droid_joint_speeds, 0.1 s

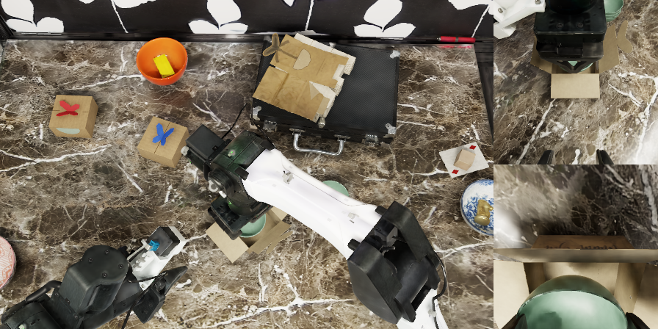R joints 49 125 108 -74 0 8, 275 15 76, -1 -2 -100, 66 -75 1, 67. L joints -43 37 31 -35 4 4, 168 131 156, 50 -57 -65, -75 -66 0, 29. Camera -1 -3 939, 40 2 -92, 1 -100 -2

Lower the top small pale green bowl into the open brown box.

[0.00, 0.00, -0.09, 0.09, 0.00, 0.00, 0.32, 0.00, 0.00, 0.00, 0.00, 0.00, 0.00, 0.68]
